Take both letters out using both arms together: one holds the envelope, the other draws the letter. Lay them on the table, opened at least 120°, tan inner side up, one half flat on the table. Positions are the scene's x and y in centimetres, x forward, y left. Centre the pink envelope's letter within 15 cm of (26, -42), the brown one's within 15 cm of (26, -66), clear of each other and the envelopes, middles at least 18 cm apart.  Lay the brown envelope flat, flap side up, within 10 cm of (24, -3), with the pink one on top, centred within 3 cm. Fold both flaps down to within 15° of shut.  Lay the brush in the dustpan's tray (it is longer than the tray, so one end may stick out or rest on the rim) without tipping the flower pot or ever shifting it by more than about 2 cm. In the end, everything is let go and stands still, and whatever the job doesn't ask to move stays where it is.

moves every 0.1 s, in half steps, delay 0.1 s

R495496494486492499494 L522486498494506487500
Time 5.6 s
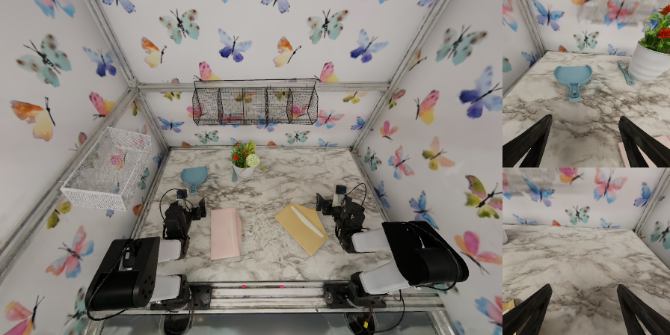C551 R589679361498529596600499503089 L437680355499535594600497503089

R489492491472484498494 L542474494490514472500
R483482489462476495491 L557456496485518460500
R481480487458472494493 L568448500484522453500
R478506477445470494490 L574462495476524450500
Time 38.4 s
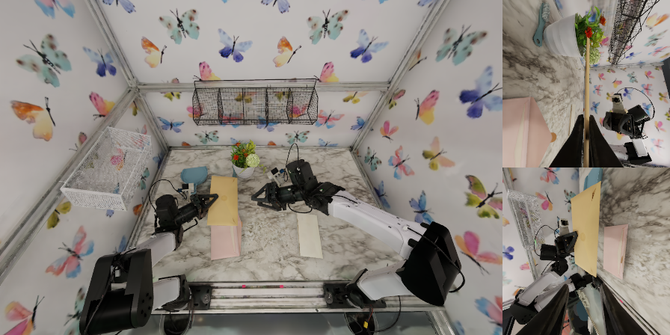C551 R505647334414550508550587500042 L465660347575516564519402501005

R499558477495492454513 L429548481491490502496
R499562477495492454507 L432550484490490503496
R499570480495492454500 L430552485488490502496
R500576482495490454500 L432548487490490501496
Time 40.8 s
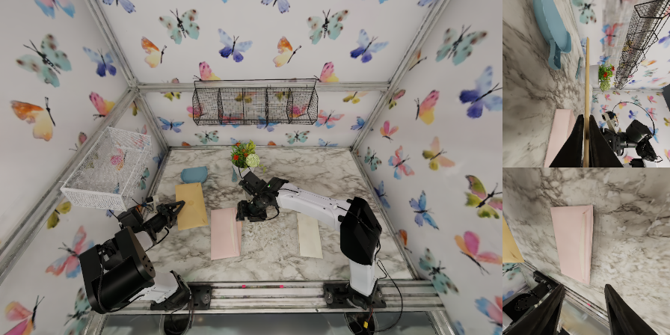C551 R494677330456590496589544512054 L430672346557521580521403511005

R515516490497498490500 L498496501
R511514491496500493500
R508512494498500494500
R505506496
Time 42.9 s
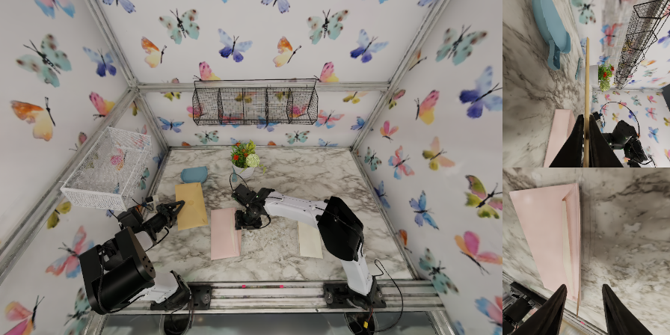C551 R491693327465593494593536513038 L430671346557521580521403510005

R493502504500504503472
R494500502500504503493
R497500503
R497500503
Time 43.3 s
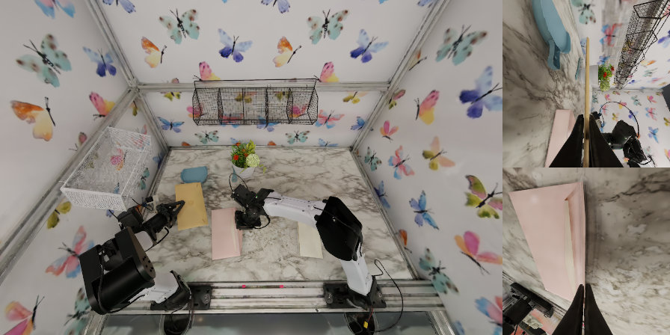C551 R490693327464593494592536513001 L430671346557521580521403510005

R498500504
R504484505
R512466505
R512466505
R510468502
R507466502
R507466502
R507466502
R507466502
R504468505
R499474508
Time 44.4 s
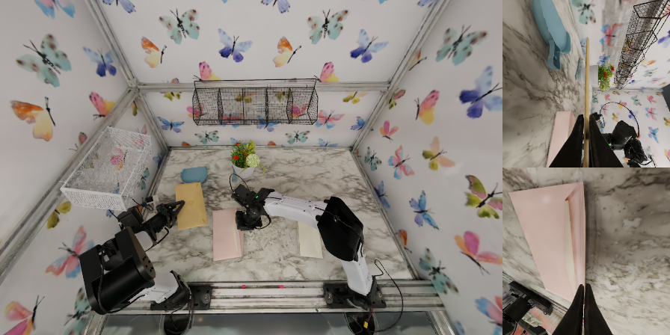C551 R492692326466594493593535513000 L430671346557521580521403510005

R493478511505502506500
R491486511505500506500
R491492508
R492498506
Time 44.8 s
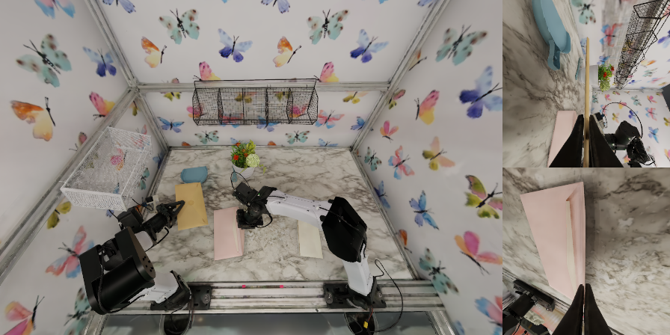C551 R492690326465593494593535512000 L430671346557521580521403510005

R494500505
R494500505
R497500503
hold
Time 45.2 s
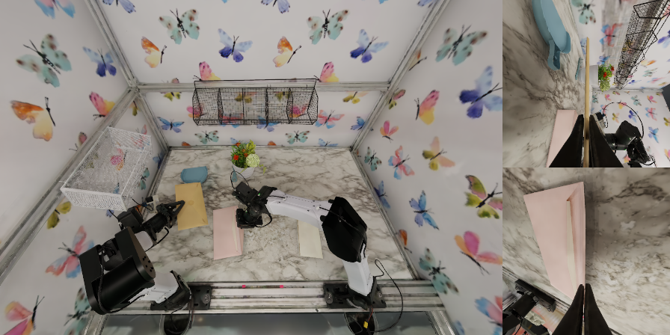C551 R492689327464593495592536512000 L430671346557521580521403510005

hold
hold
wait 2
R507472499501504507500
R513444500500506516500
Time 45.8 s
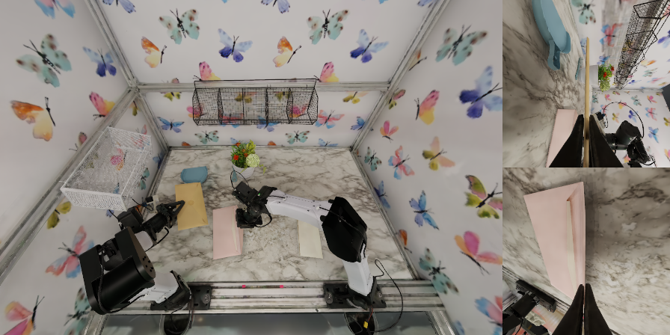C551 R491689327463593495592537513000 L430671346557521580521403510005

R517432499501508520500
R519422497499508524500
R516424494496508527500
R514444488492506522500
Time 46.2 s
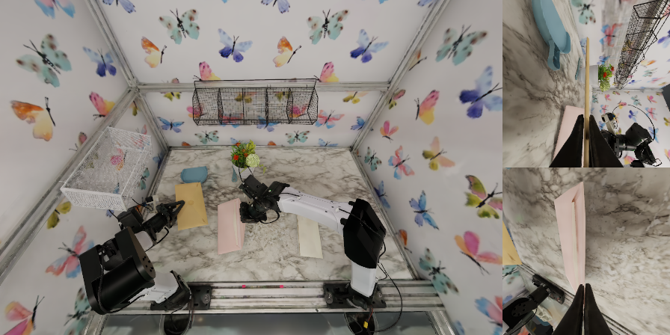C551 R494674329452588501587548510000 L430671346557521580521403510005

R519444489494506524500
R524440488493506526500
R524450488494506524500
R529444491495506528500
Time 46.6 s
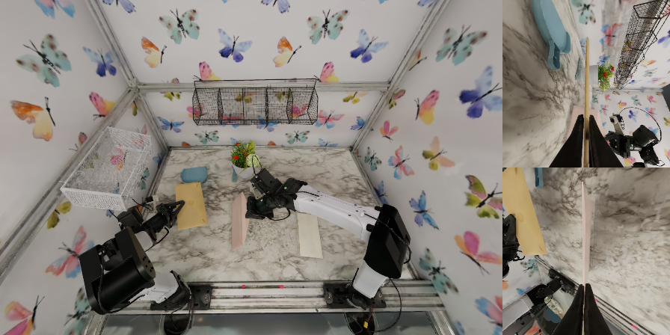C551 R498665329443582504582556506000 L430671346557521580521403510005

R536446493496506532500
R535458492495504528500
R542458494496506532500 L516506491500508506496
R545456494497504537500 L530514483499516508496
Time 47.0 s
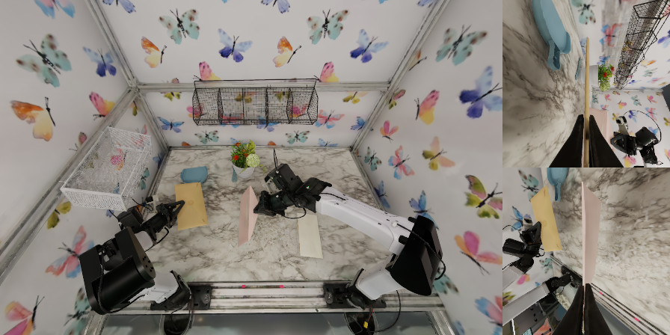C551 R506655329433574508574567502000 L430671346557521580522403510005

R549464493496504535500 L540516477498522510496
R551458496497504537500 L549522472496526511496
R550454494498502538500 L558524467496528511496
R549460493498500535500 L558524464496528508496
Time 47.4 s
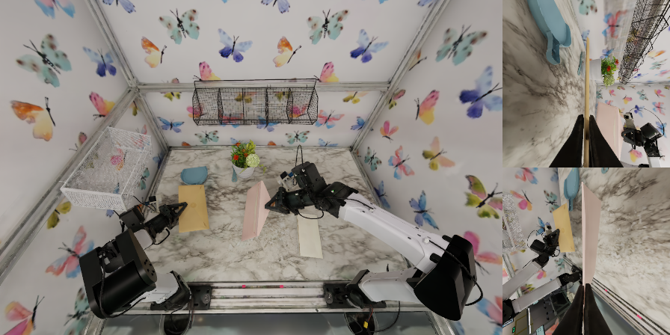C551 R517648330423562513562578498000 L434673344561525575529405509005

R552458493500500537500 L559526461496528508496
R553456492499500540500 L557524462496528508496
R553460492498500538500 L556522464498528510496
R553456492498498538500 L556520464498528510496
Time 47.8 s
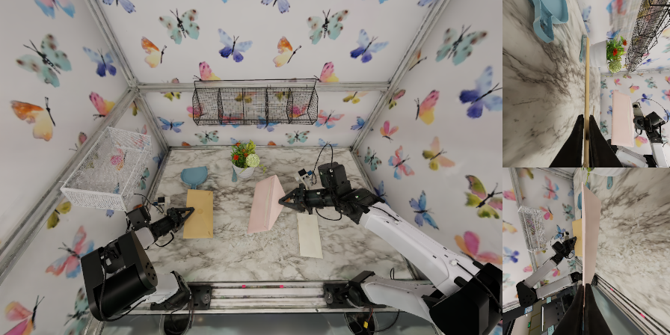C551 R528641331415548520548587496000 L441676340569530566535406506005

R550456492501496538500 L553522463496526511496
R549460490500496537500 L550520466496526511496
R528474487498492528500 L537516472495518507496
R520476486498490525500 L523512481497512503496
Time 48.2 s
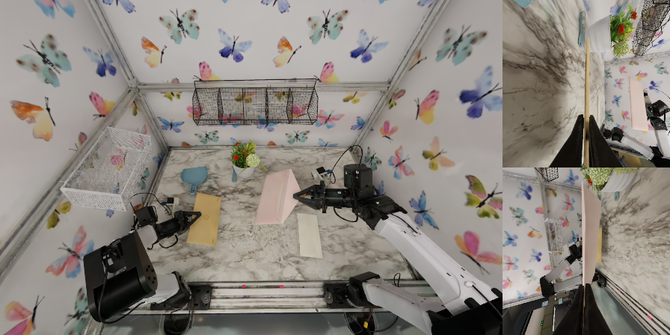C551 R539634332409533526533594495000 L448678336574534557541409501005

R518480487498490523500 L514508486497506500496
R522484489497494521500 L511506488
R519486489498494520500 L509506489496504498496
R512488490499492517500 L509506489496504498496
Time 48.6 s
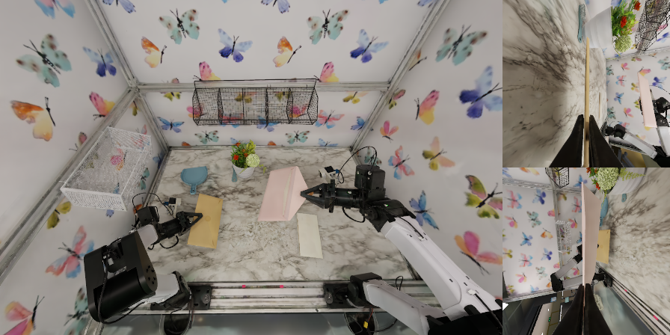C551 R544630332407525527524597495000 L449679335575535556543410500005

R509492492499492514500 L511504491496504498496
R508494494497492513500 L509504492
R509496492497494513500 L506502495
R509498492497494513500 L503502497
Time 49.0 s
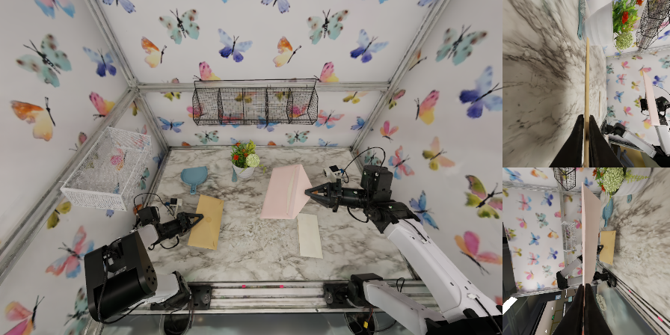C551 R546628332406520528519598496000 L450679334576536554543410500005

R508498494499494511500
R502500493499492508500
R498504494498492507500
R496508493497492505500
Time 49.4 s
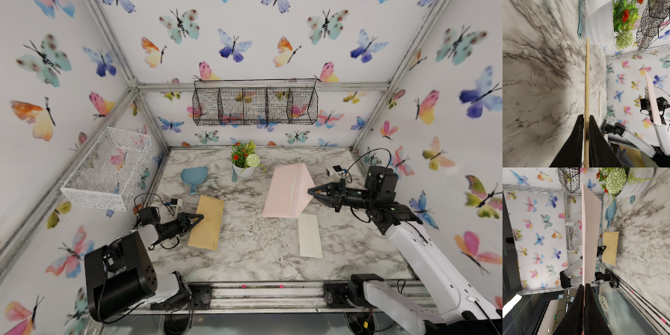C551 R548626332405516528516599496000 L450679334576536554542409500005

R496508495498494504500
R496510495497494503500
R496510495497494503500
R497508497497494503500
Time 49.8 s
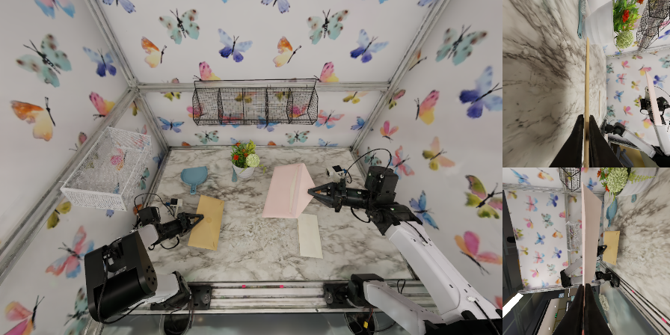C551 R548627331405515527515599496000 L450679334576536554542409500005

R499508498
R498506501
R500506503
R500504503
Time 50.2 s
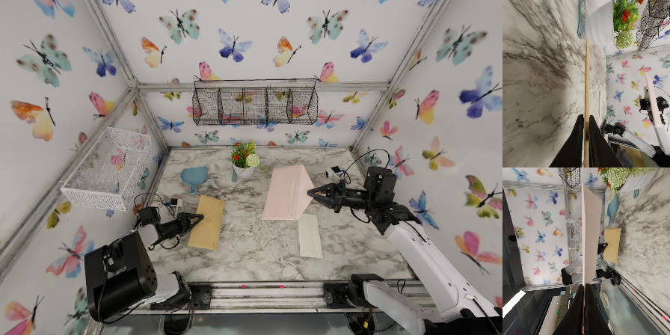C551 R548627331404515525514599495000 L450679334576536554542409500005

hold
hold
hold
L500524500
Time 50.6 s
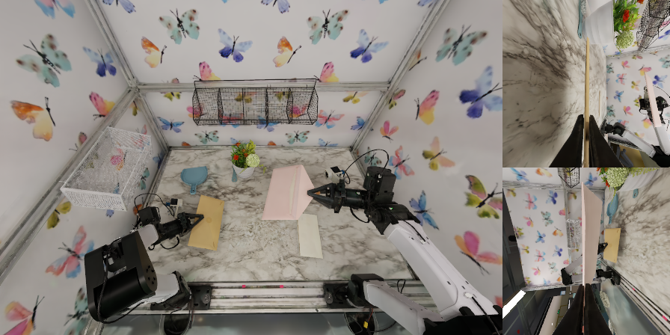C551 R548627331404515525514599495000 L450679334576536554542409501005

L500546500
L500558497
L502554496
L500542500
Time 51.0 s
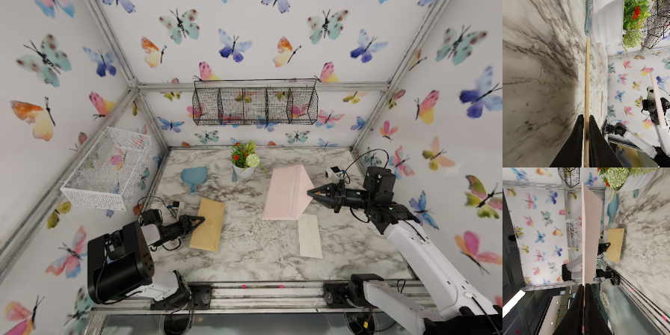C551 R548627331404515525514599495000 L450687334577536553541409503005

L498538501507500502496
L502520496506500516522
L505506493504500530522
L508504491503498544527
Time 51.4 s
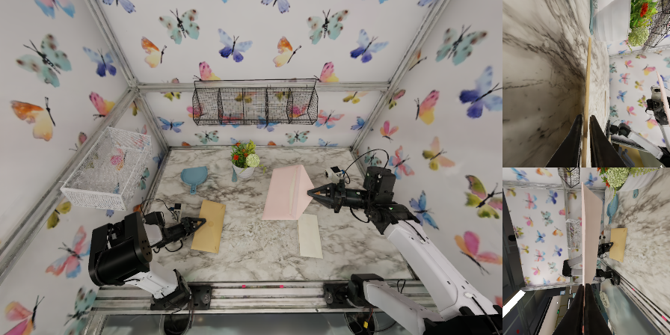C551 R548627331404515525514599496000 L451690334576537553543410500017

L506504495503498550512
L504518492496494551517
L501526492494492552511
L484530490492490540507
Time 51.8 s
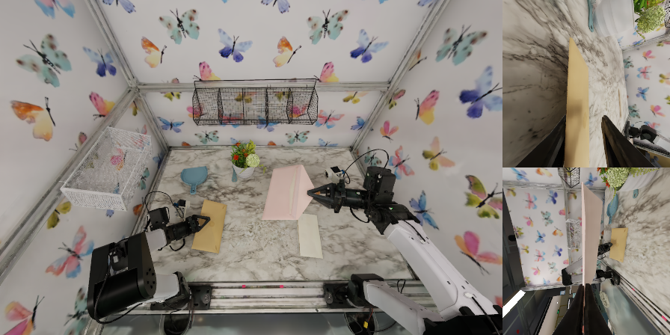C551 R548627331404515525514599496000 L453689334567551553564423494044

L464528491492490528500
L447528493491490518500
L442524494494494515500
L449506498498500504500
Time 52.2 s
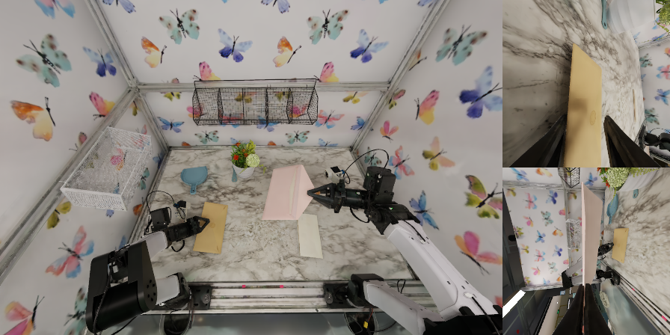C551 R548627331404515525514599496000 L450692333558561554573432499048

L456490500500502494500
L467470499501504476500
L479454494501506460500
L530438493500510453508
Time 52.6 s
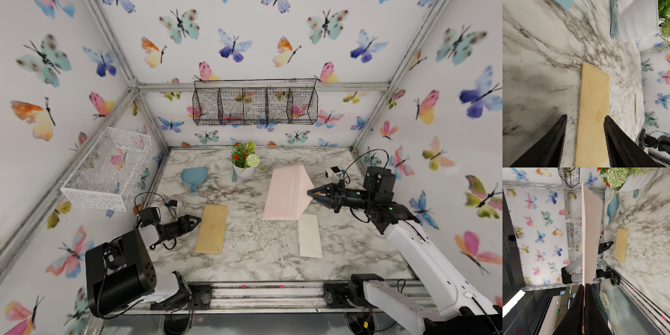C551 R548627331404515525514599496000 L441691335558560555571429502048

L577426493499514452508
L614418493497516450511
L618412497494512450508
L611414501490506448512
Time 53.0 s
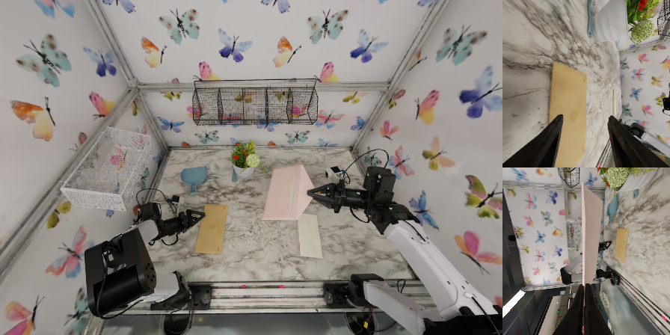C551 R548627331404515525514599495000 L451682336573547550556417497061

L604416509489504449508
L599414516490502451508
L597410523493502454500
L596406527494500455506
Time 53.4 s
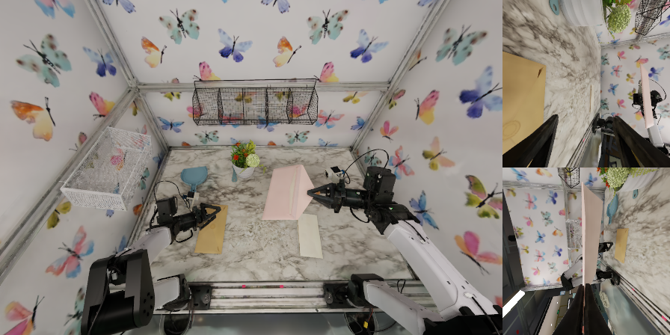C551 R548627331404515525514599495000 L469671336584532543536407500073

L594402531497500456500
L592402535498496457506
L591406536497494459500
L589404538497494459505
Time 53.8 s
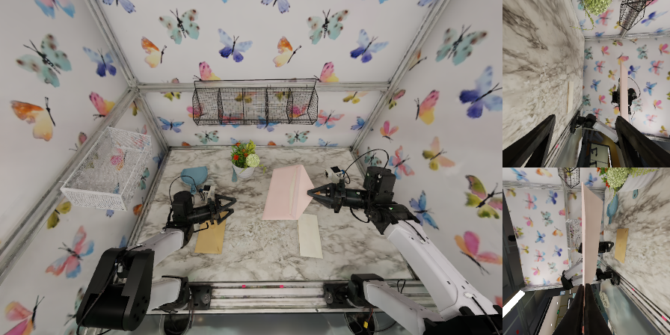C551 R548627331404515525514599495000 L487661338592517536517402504081

L589394540501492457500
L588386546504492455506
L589384543505492454500
L554410536504490465500
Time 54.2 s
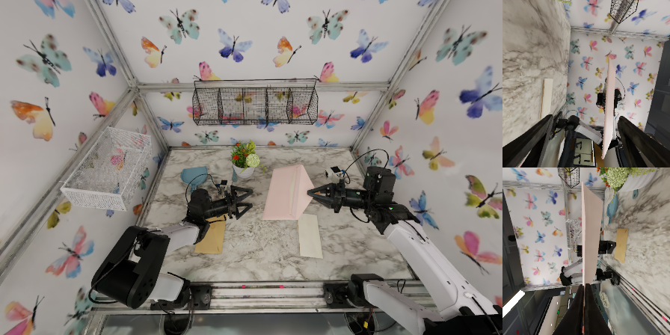C551 R548627331404515525514599495000 L504651341595503531500400509087

L519434529506488476500
L493456519507488484500
L490468516507488489500
L490472513508490491500
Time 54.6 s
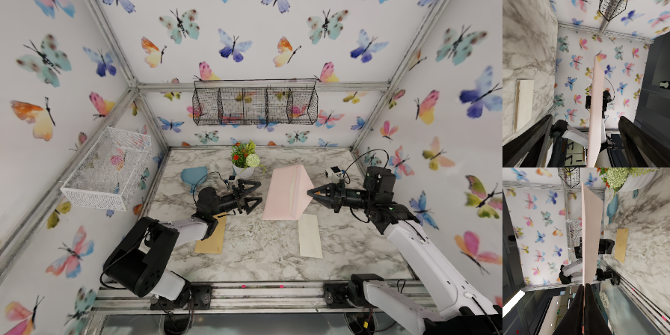C551 R548627331404515525514599495000 L510644343595494532491401509088

L490478513508492494500
L492482509506494495500
L494488508505496496500
L497492505
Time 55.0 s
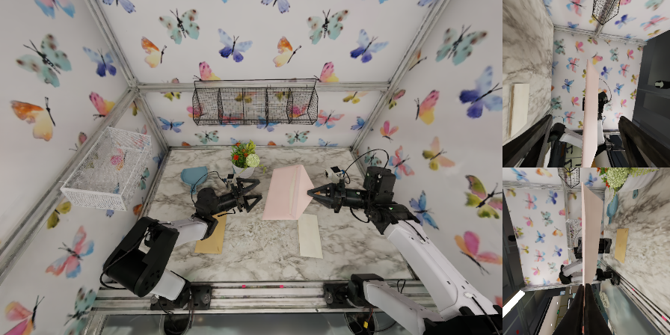C551 R548627331404515525514599495000 L509642344593491535487401507088

L500496503
hold
hold
hold
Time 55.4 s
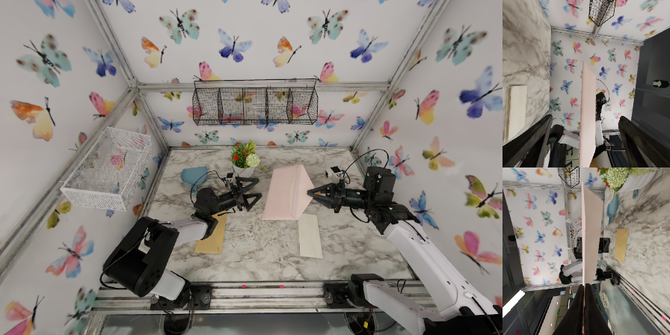C551 R548627331404515525514599495000 L509641345593490536487401506088

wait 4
R485506504
R468514509
R455520512
R450524516
R453520521
